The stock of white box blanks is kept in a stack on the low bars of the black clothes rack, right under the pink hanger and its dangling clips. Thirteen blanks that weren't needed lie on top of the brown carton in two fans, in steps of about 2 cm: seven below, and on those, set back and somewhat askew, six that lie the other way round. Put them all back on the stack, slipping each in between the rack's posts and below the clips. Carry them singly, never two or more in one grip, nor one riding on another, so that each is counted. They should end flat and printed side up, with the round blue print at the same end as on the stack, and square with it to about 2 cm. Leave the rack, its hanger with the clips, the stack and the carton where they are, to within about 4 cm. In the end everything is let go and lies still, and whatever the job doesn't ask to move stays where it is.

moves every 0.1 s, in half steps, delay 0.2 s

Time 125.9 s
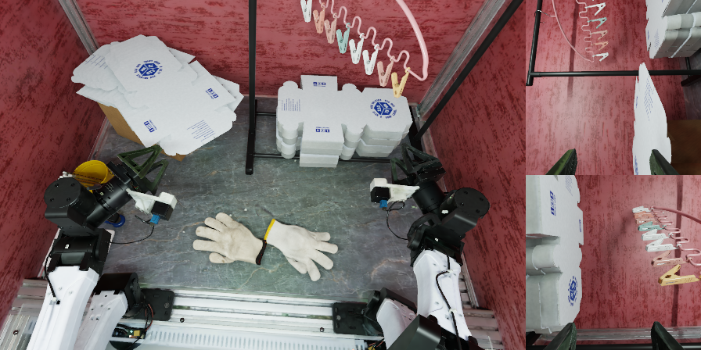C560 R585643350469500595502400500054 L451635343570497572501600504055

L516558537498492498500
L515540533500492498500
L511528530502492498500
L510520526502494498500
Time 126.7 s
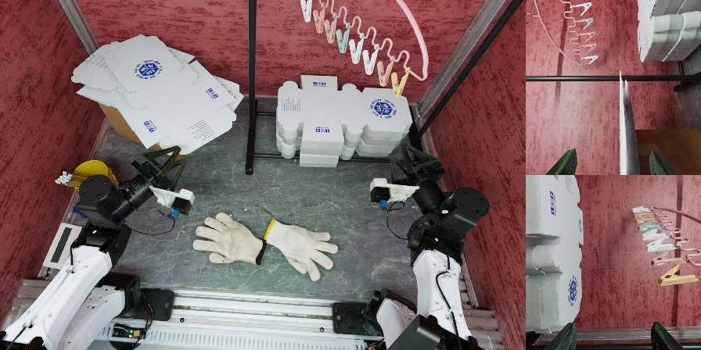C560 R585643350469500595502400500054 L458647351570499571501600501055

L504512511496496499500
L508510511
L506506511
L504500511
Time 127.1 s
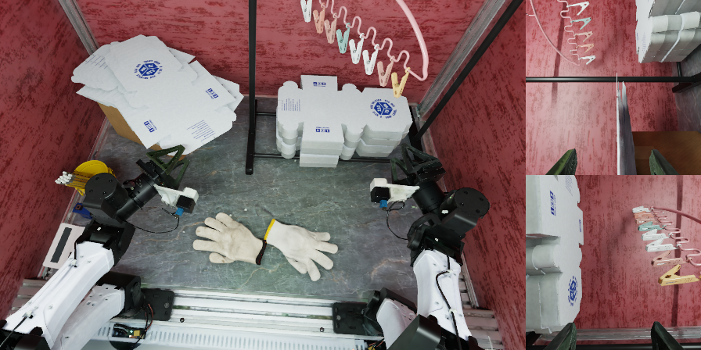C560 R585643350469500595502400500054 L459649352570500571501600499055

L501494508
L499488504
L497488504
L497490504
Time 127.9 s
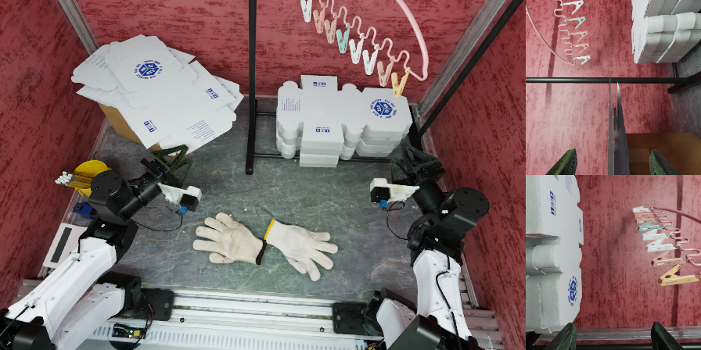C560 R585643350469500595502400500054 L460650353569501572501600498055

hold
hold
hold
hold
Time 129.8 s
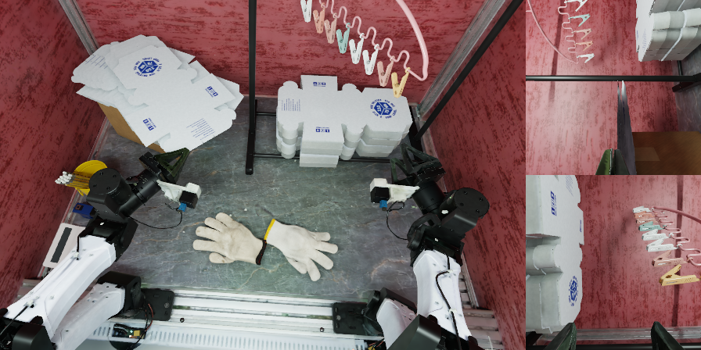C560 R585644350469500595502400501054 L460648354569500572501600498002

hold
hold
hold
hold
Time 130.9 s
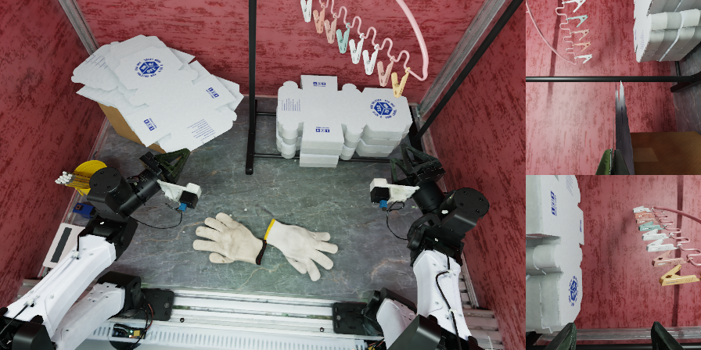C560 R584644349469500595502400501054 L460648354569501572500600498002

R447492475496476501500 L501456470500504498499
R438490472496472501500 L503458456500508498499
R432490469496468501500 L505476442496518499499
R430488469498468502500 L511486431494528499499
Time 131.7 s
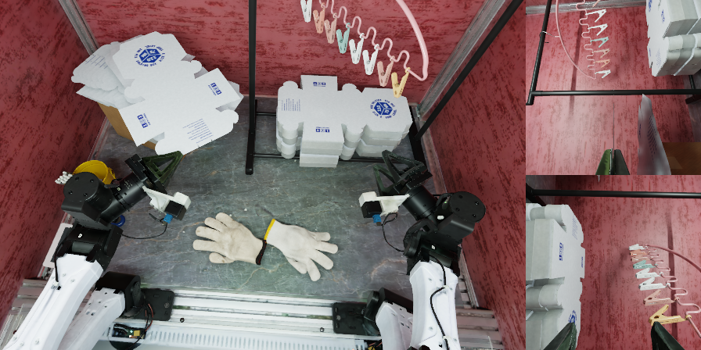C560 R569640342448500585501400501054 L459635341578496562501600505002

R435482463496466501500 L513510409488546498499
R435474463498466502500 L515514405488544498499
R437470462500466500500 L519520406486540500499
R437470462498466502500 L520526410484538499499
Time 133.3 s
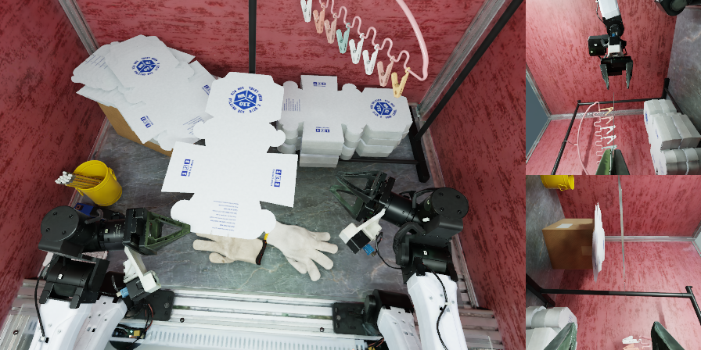C560 R541633325412500548500400501054 L471635299600499500501600505002

R486482488498492502500 L517528511491506503499
R486480488498492502500 L516528513491506503499
R484480487498490502500 L518530513491506503499
R489482490498492502500 L514528512491502503499
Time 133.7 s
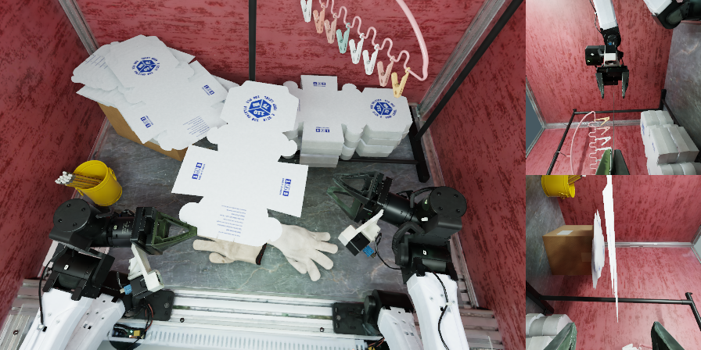C560 R539633324411500545500400501054 L474637299600499494501600502002

R491484491498494502500 L508524511493500503499
R493484493 L504520511496496501499
R495484493 L502520511494496501499
R495484493 L502520511494496501499
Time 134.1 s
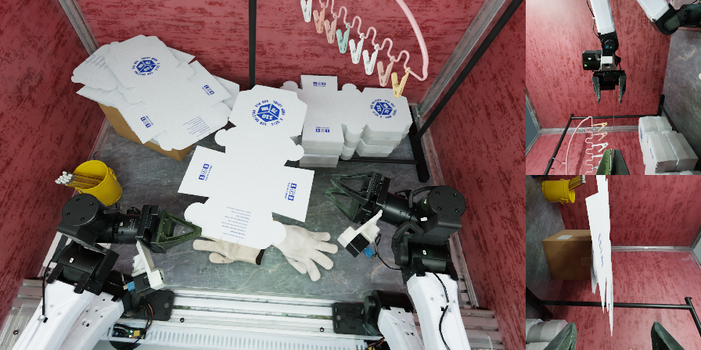C560 R538632323410500543500400501054 L475638299600500491500600501002

R495484493 L502522511493496503499
R495488495 L503518509491498503499
R496494497 L501512504494498501499
L502510502
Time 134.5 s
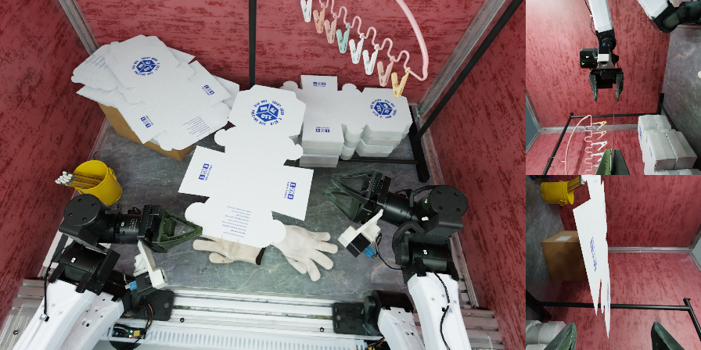C560 R537631323409500542500400501054 L475639300600500492500600501002

L500506500
hold
hold
hold
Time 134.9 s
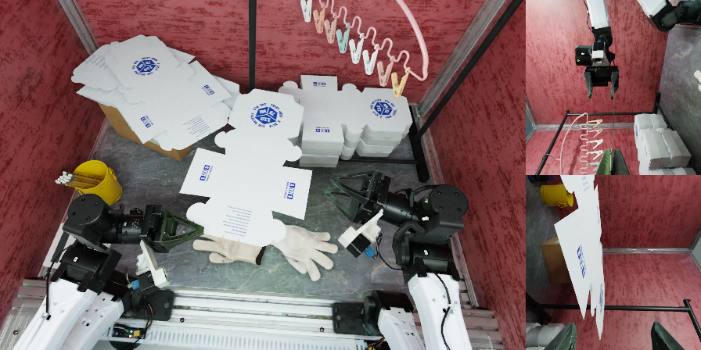C560 R537630322409500542501400501054 L476641301600500493500600499002

hold
hold
hold
hold
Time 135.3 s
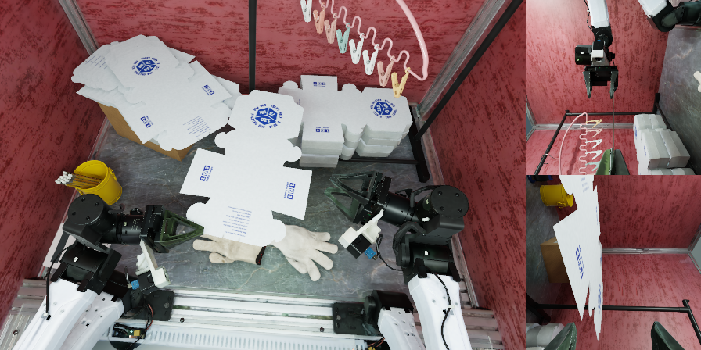C560 R537630322409500542501400501054 L476641300600500493500600498002

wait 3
R500504502502502498500
R499508506506502499500
R494526509506504499500
R491546517504504499500
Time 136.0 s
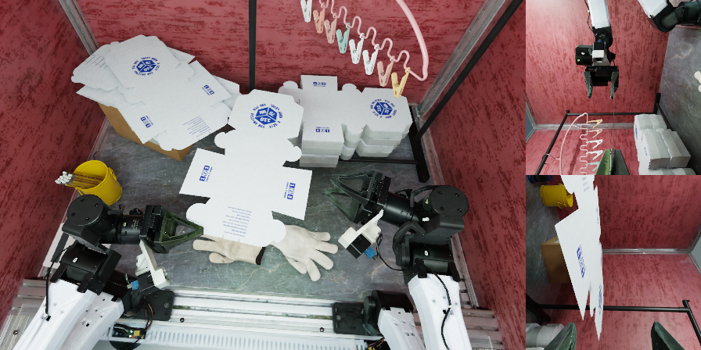C560 R537630322409500541501400501054 L475641300600500493500600498002

R482558523
R479554527498506500500
R482538525502508500500
R484526524502508500500
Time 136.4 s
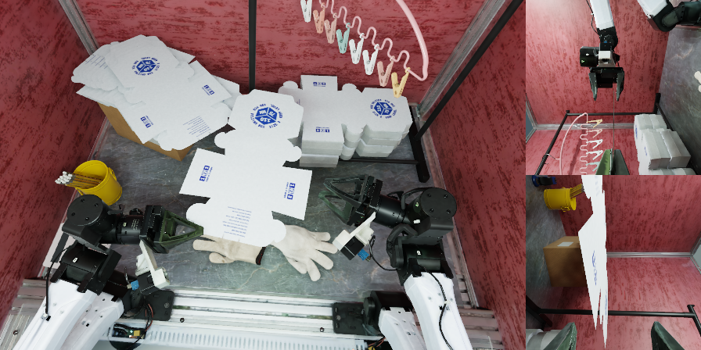C560 R533636323408500539501400502054 L475641300600500493500600498002

R484518522504508501500
R485514520502508500500
R487516518502508500500
R495514517500508500500
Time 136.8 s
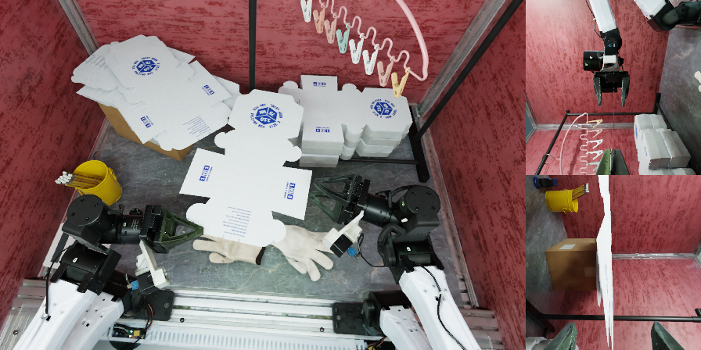C560 R529638325408500539501400502054 L475641300600500493500600498002

R495514515500506500500
R494512515
R488510512
R492508513
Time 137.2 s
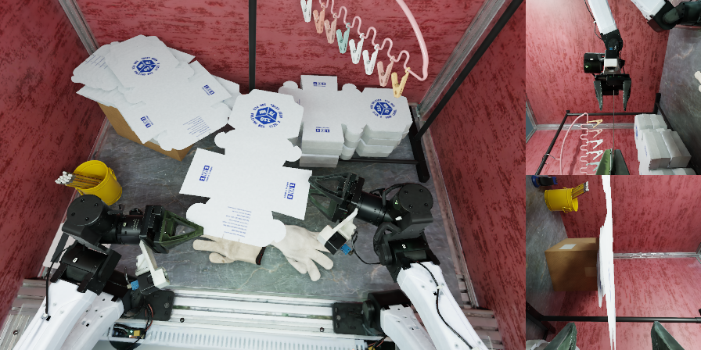C560 R527639326408500539501400503054 L475640300600500493500600498002

R498504512504506499500
R502502511504506499500
R503502509504506499500
R503502509504504499500
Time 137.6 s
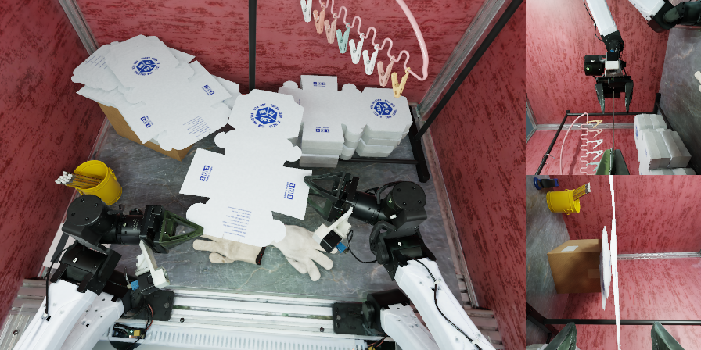C560 R526640327408501539501400505054 L475640300600500493500600498002

R503502507
R503502507
R501500504
hold
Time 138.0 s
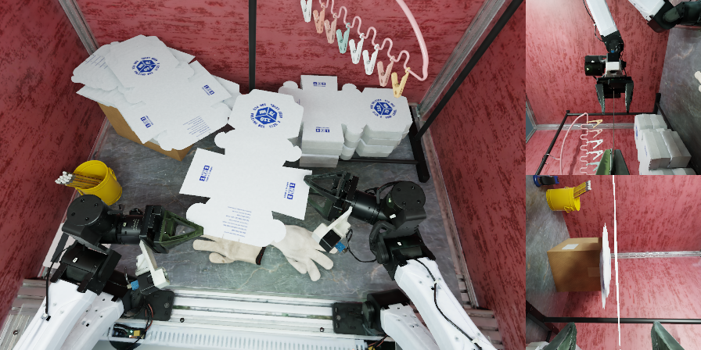C560 R526640328408501540501400504054 L475640300600500493500600498002

hold
hold
hold
hold
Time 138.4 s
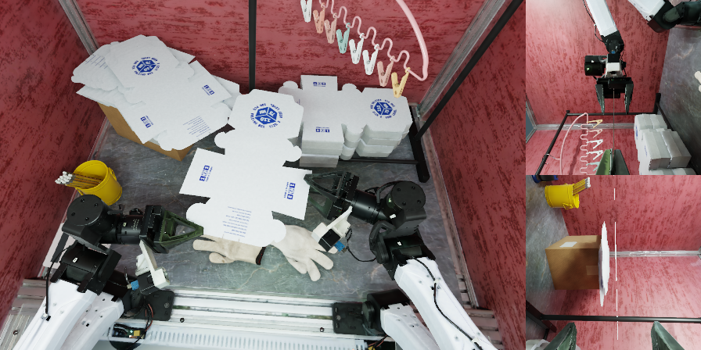C560 R526640328409501541500400502054 L475640300600500493500600498002

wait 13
R500502500500500502460
R500502500500500502460
R500500500500500502464
R500496500500500500484
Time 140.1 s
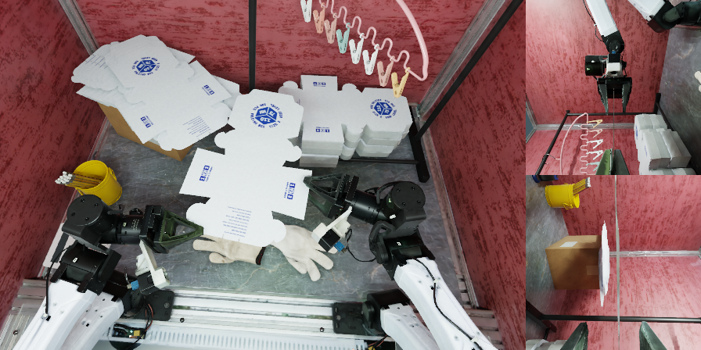C560 R526641328409501541500400503015 L475641300600500493500600498002

hold
hold
hold
hold
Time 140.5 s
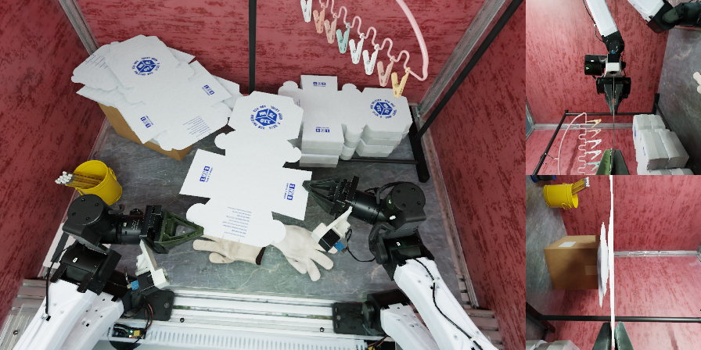C560 R526640328409500541501400502001 L475641300600500493500600497001

hold
hold
hold
hold
hold
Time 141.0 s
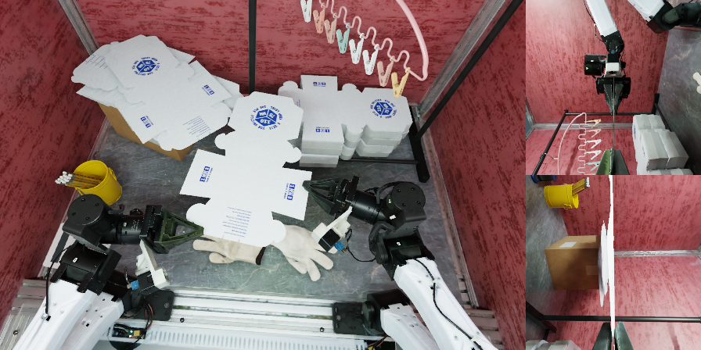C560 R526640328409500541501400503001 L475641300600500493500600497001

hold
hold
L500498500502500500540
L500498500502500500540
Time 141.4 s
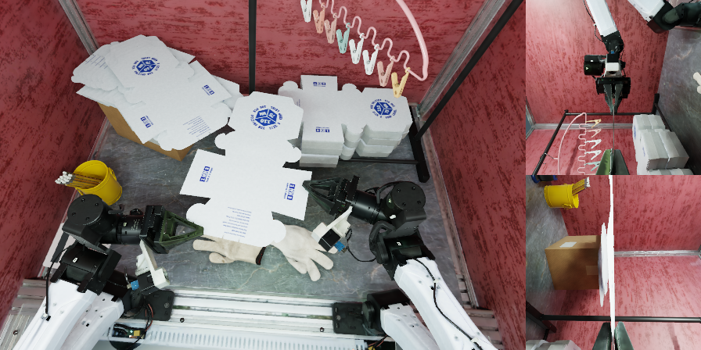C560 R526640328409500541501400503001 L475641300600500493500600497001

L500500500500500500540
R500494500 L500504500494500501515
R500492500 L500506500491500503508
R500492500 L500508500491500503500
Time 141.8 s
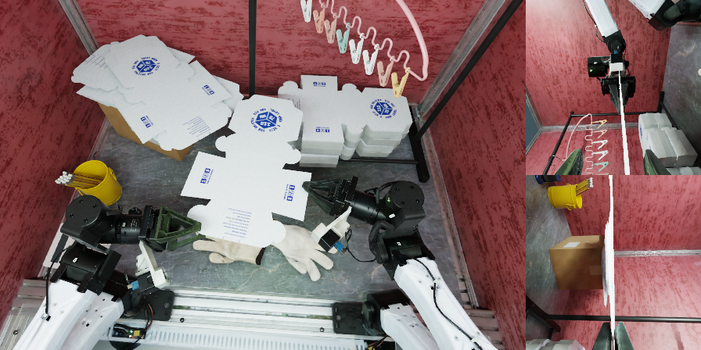C560 R526641328409502541500400504001 L475640300600499493501600503053

R500492498 L500508500491500503500
R500492498 L500506500491500503500
R500496498 L494506497494504501500
L489504492496506501500
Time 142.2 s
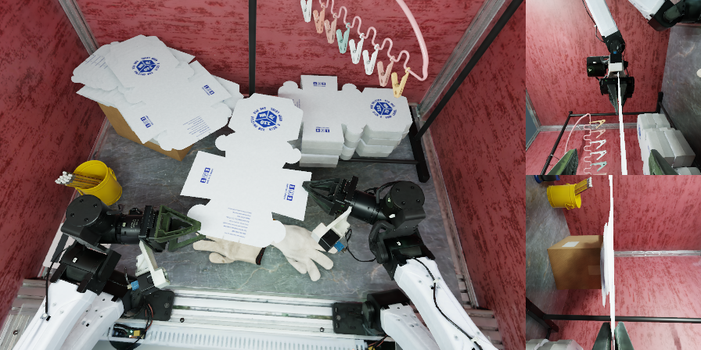C560 R526641328409501541500400503001 L475640300600500493500600500053

R507502495 L478504498496502501500
R515504492496500501499 L471504503496496501500
R529508497496510501499 L471504518496484501500
R542508505496520501499 L473502528498476500500
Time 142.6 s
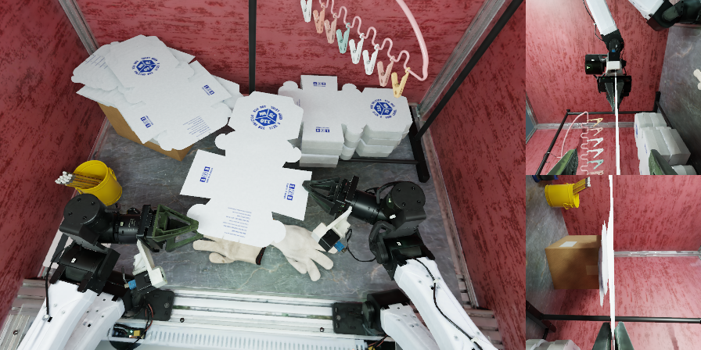C560 R527640328409500541500400502001 L473641302600500496500600499053

R545512519496532501499 L478502537498468500500
R547516534494544501499 L479502545498462500500
R547520546494552501499 L474504548498462500500
R550520555494560501499 L469506554498460500500
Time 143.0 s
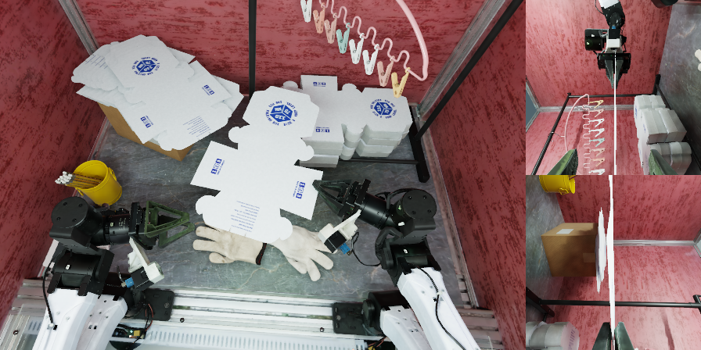C560 R533640329415498552502400499001 L469640306600500509500600500053

R551520559496562501499 L456506558500462500500
R551520559498564502499 L450506557502464500500
R555518560500566502499 L442508562504464501500
R558514558502566500499 L441510563504466501500
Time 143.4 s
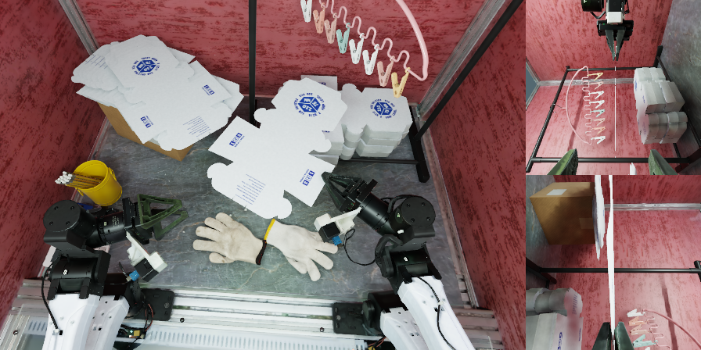C560 R539641335431498573504400500001 L462640315595500531500600500053

R558506556504564501499 L443516568502466500500
R558500554508562501499 L446522572500464498500
R558502554508564501499 L453524580502460498500
R556504554508564501499 L455524588504454499500
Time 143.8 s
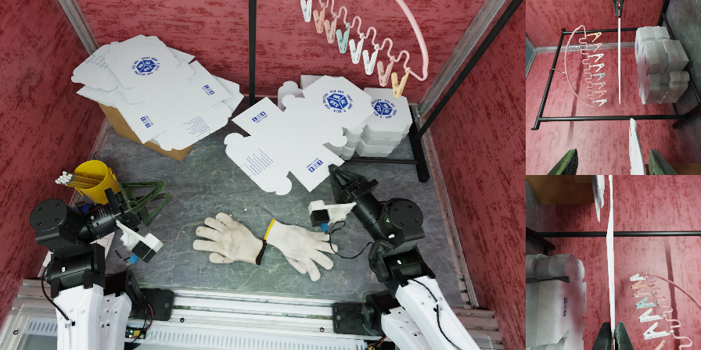C560 R545643342453497588505400499001 L453640325587500549499600501053

R555502551510566502499 L464524587505456497500
R555498551510566504499 L468526584507460497500
R551498549510566504499 L474526577506466499500
R549494548512566504499 L474522571506470499500
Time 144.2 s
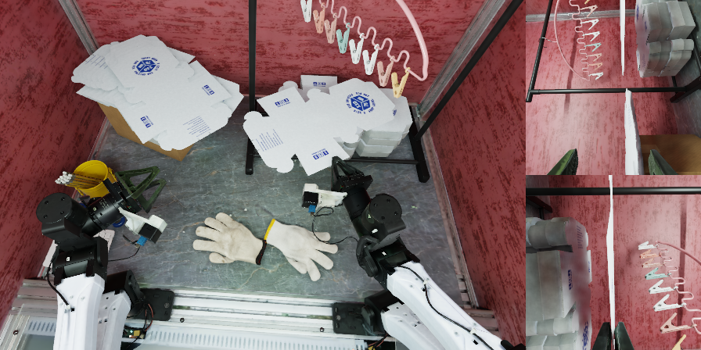C560 R549650350479501598504400502001 L449644337577499564500600501053

R538490553510562504499 L488514565506478499500
R531484560510558504499 L498510561508482499500
R519480568507546505499 L519506558506488499500
R513486571503536505499 L530500553506492499500
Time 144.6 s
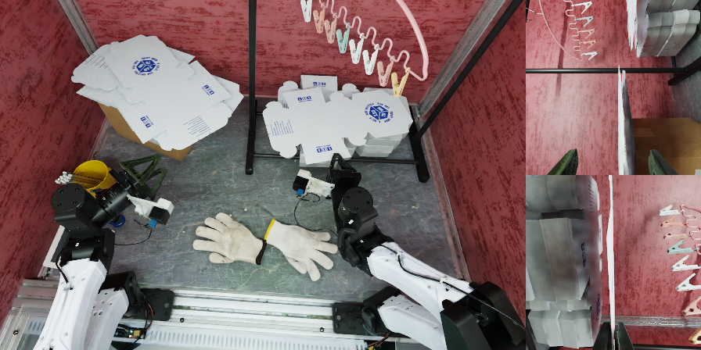C560 R553657358506505600501400505001 L447648347571500571501600498053

R508484550503524507499 L522492540508492499500
R507486548501516506499 L515480533512492500500
R507492544499512506499 L512474528512494500500
R506500550495510503499 L516474525512498500500
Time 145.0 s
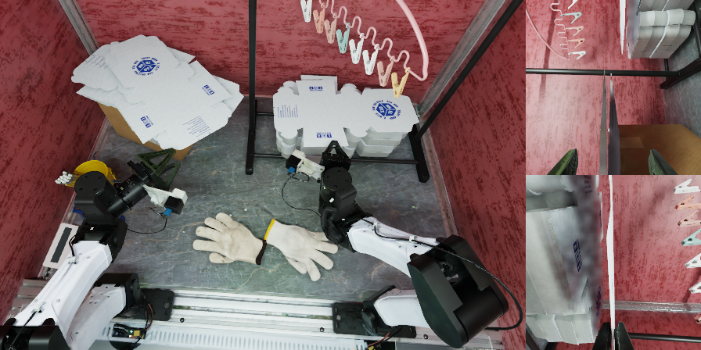C560 R553657367519506598502400506001 L452653353570504571501600493053

R506504535493506503499 L509478518510498500500
R505504529494504501499 L508482513510498500500
R504502527493504503499 L508482511510498500500
R501504531495502503499 L510482512510500500500
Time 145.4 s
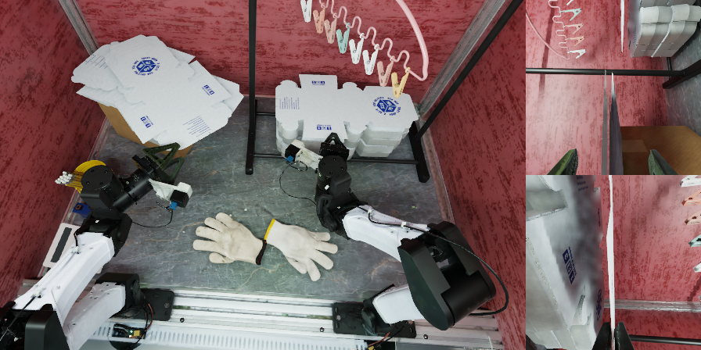C560 R553658372522509597504400508001 L455652356570503571501600494053

R499504530 L508482513510500500500
R500506522496500501499 L504482511510498500500
R498504522 L505480507510498500500
R497502522496500501499 L503478505510498500500
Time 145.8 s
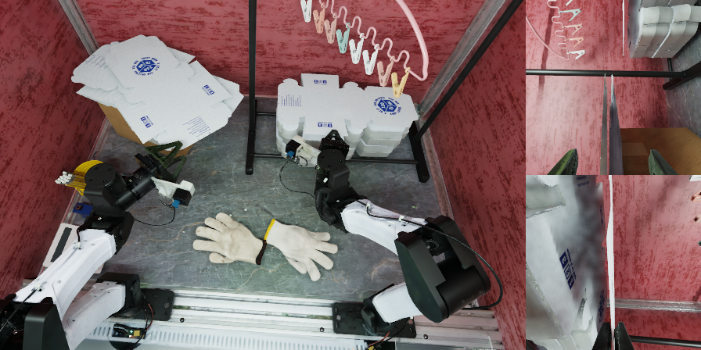C560 R554659376524511596505401510001 L456652358570504571501600494053

R498504524495500503499 L501478504510500500500
R499504520 L501478504508500499500
R499502516 L501482504508500499500
R498500512 L502484502508500499500
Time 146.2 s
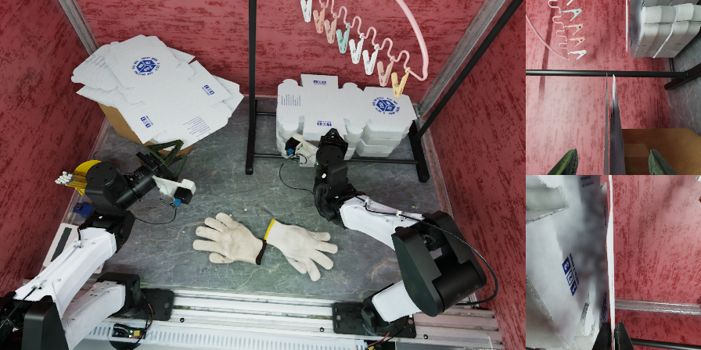C560 R554660378524513596506401512001 L456651358570503571501600495053

R496498512 L500490502506500499500
R498496510 L500490502506500499500
R498496510 L500490502
R499496508 L500492502
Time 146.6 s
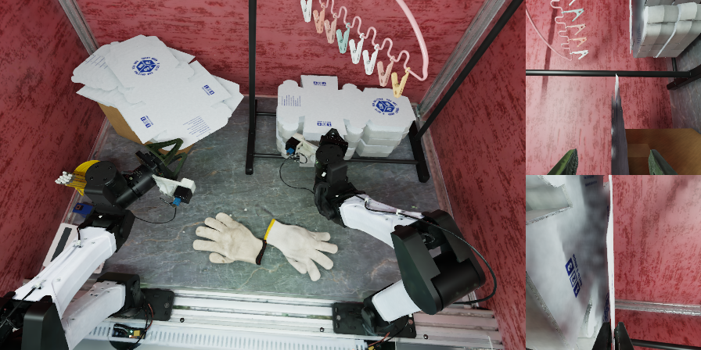C560 R554660378524514596506401513001 L456650358570502571501600496053

R499498506 L500494500
hold
hold
hold
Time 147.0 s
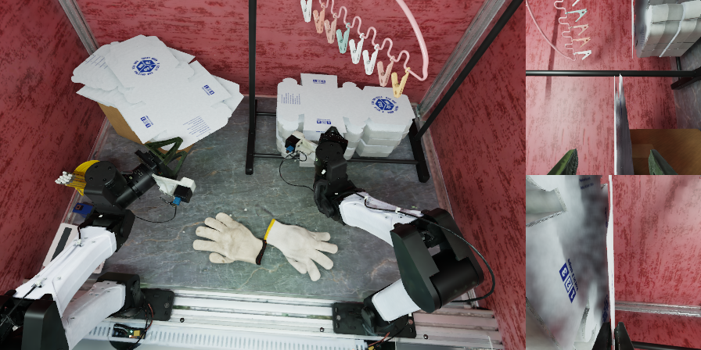C560 R554660379524514596506401513001 L457649358570500571501600498053

hold
hold
L500502500500500500460
L500502500500500500460
L500502500500500500464
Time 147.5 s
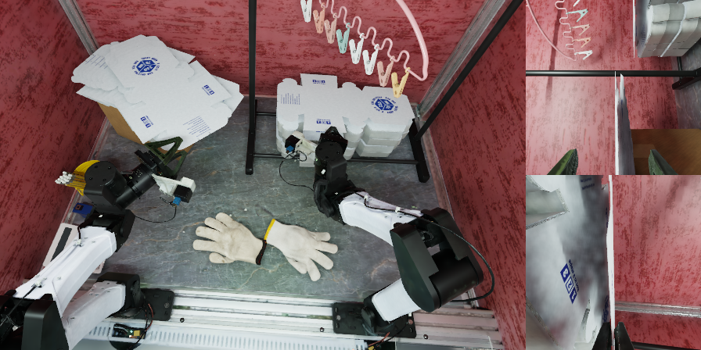C560 R554660379524514596506401513001 L457649358570500571501600499037

L500502500498500500485
hold
hold
hold
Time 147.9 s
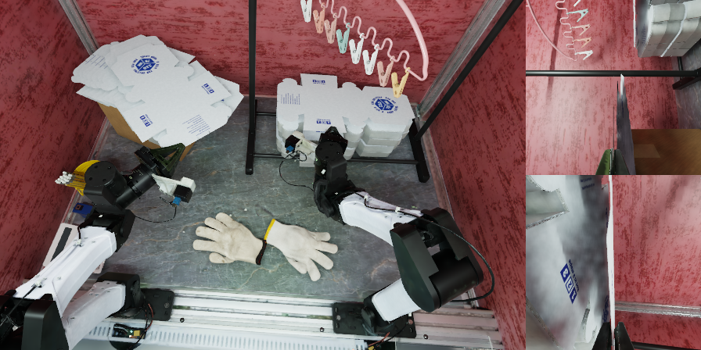C560 R554660379524514596506401513001 L457649358570500571501600499002

hold
hold
hold
hold
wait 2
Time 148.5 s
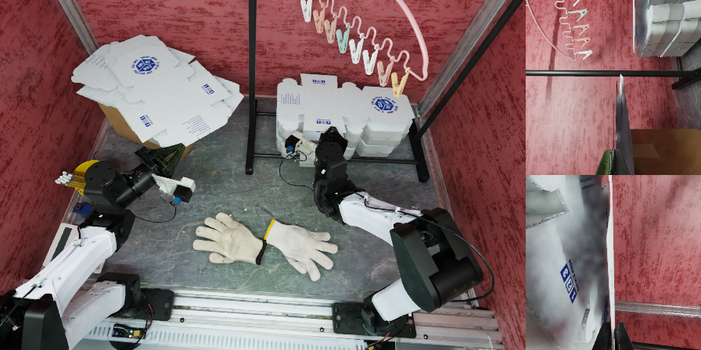C560 R554660379524514596506401513001 L457649358570500571502600498002

hold
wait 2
R500498500498500500540 L500496500
R500500500498500500540 L500492498
R502516498482500499539 L500486498
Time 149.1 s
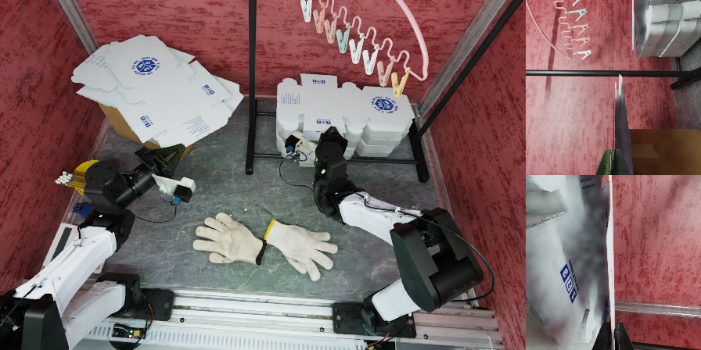C560 R554660379524514596506401513014 L457650358570501571502600498002

R503536494465498501514 L501482496
R505540493451498502508 L501476492
R506538487444498505500 L500472490
R507518483446500508500 L501468482502502500499
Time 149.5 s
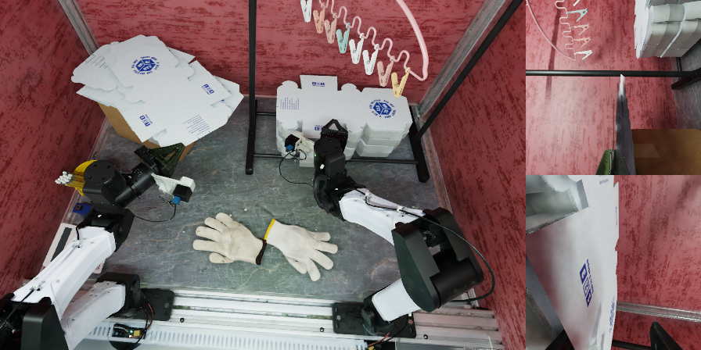C560 R554663381523525594506403524053 L456648358570501571501600498002

R507510479446500510500 L502466478502504500499
R504494472460502510500 L505470466502508500499
R501486466472504508500 L507476459500512500499
R495482442492502501500 L511484441498522502499
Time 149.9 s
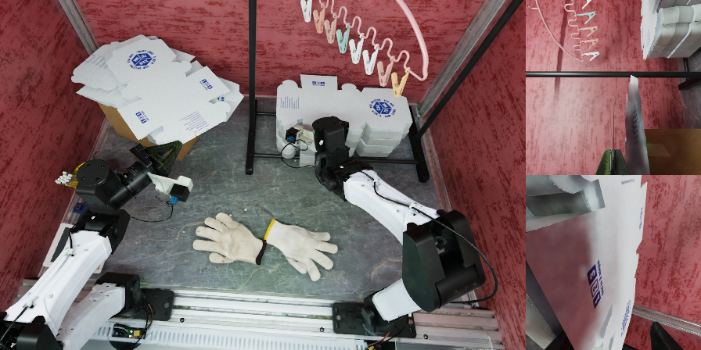C560 R554660382522544587511410543053 L456642355570499571502600500002

R490466423509500497500 L516490428498530502499
R490458425519500497500 L514494435498530502499
R485452431523492496500 L516502436496534501499
R485452441523486494500 L517510434494536501499
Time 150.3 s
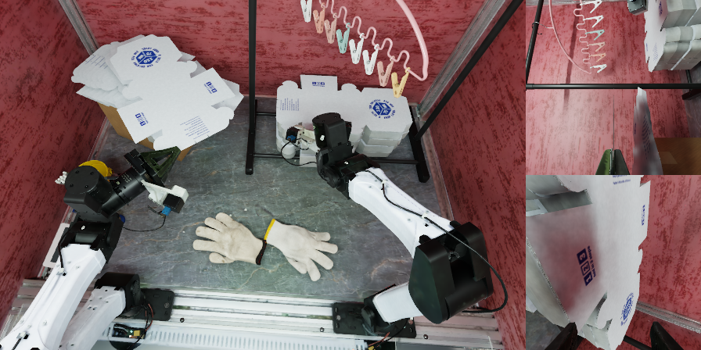C560 R552657374520546587512411544053 L458637345577497564502600503002

R479458440524472492500 L515516432492536501499
R474458437524460492500 L515518430492534501499
R469464440521450495500 L515524432492532501499
R464472444519444495500 L515528433490530500499
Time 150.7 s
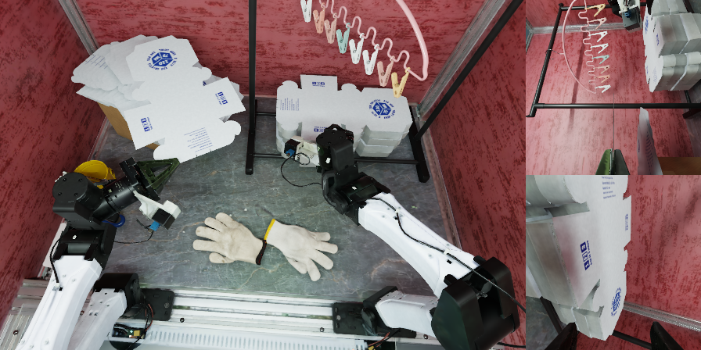C560 R550651365512536593507407535053 L460636336586497551502600503002

R462478443519440497500 L512536437486528502499
R464486444517438497500 L512534437486528502499
R465488440516436499500 L512532435488526500499
R459486439516436499500 L512532435488524500499
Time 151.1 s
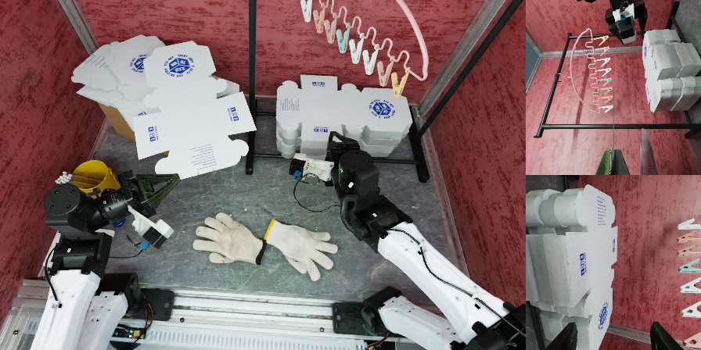C560 R547647357488528595500404528053 L461636326592497540502600504002

R458488434516434501500 L514532437488524500499
R454490432516434501500 L513528441488524502499
R456492430516434503500 L517530446488524502499
R457494428516434503500 L521528447489526502499
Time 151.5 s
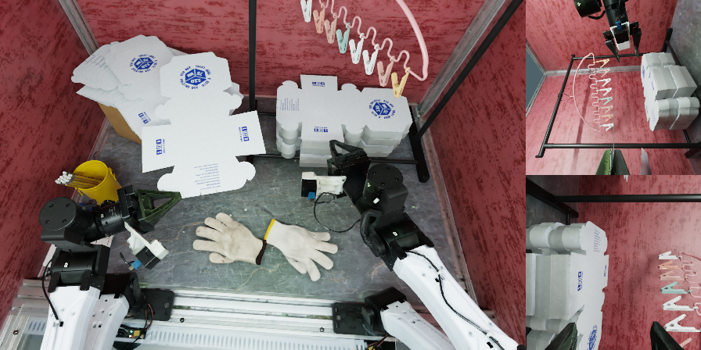C560 R545643349463520591496402520053 L464637316596498529501600504002

R459494429516434503500 L526524452494528501499
R459492427516434503500 L532524454496530501499
R462492423515434505500 L532524467496528501499
R464494421515434505500 L530522474495524503499
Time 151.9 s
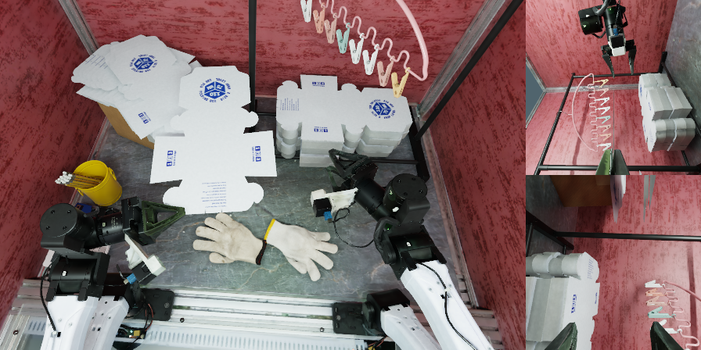C560 R542641342440513579495401512053 L468638308599498516501600502002

R470494422513436506500 L526522488495520503499
R474496423513438506500 L525522498495516503499
R478498434509444506500 L524518504495512503499
R479504444507450505500 L521514505500510502499
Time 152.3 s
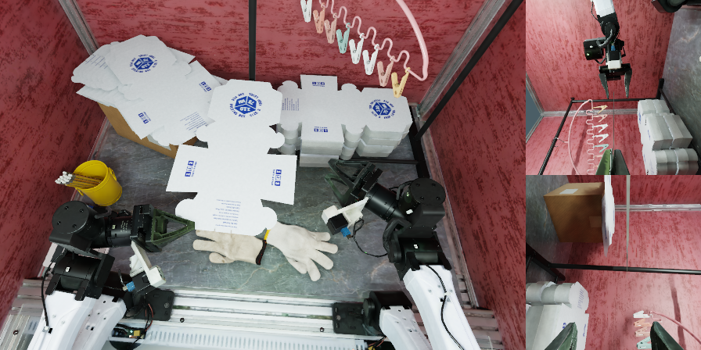C560 R540638334421504561497400503053 L472639302600500500500600499002

R476506460503460505500 L513510506
R477516476499470504500 L507506509
R465518490497480504500 L503504509
R456520497497486504500 L501506506
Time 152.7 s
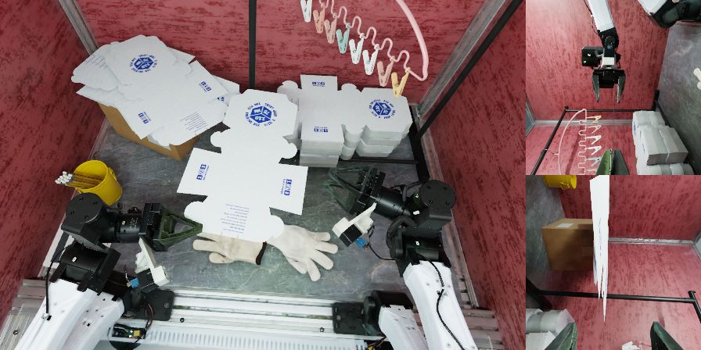C560 R538636330411500545499400498053 L475640302600500495500600497002

R462520498495492503500 L501508506
R469518503 L501508506
R476518510496502501500 L501508506
R474522510494502501500 L501508504
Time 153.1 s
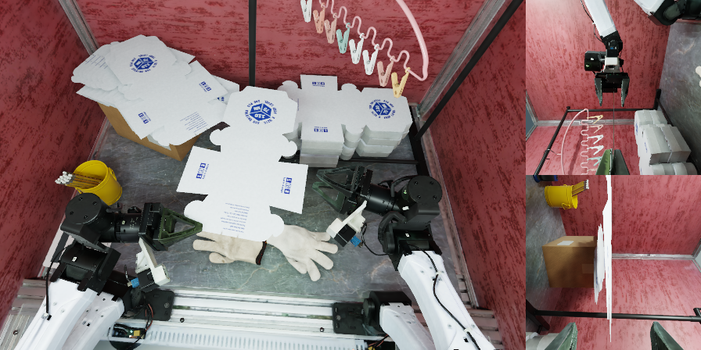C560 R532637330407499538500400498053 L475640302600500495500600499002

R478522511494504501500 L502508502
R487516508496504501500 L500506500
R487514508 L500504500
R487516508
